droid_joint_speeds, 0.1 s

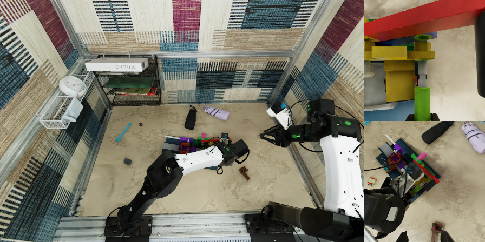R joints -15 72 90 -84 -41 -39, 258 -259 321, 46 55 -70, 60 -77 -21, 32. L joints -65 128 108 -50 -25 -47, 286 -123 84, 50 -9 -86, -21 -98 -2, 14. Camera -109 69 863, 63 0 -78, -2 -100 -1

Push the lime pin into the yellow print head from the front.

[0.00, 0.00, 0.00, 0.00, 0.00, 0.00, 0.64, 0.00, 0.00, -0.01, 0.02, 0.00, 0.00, 0.91]
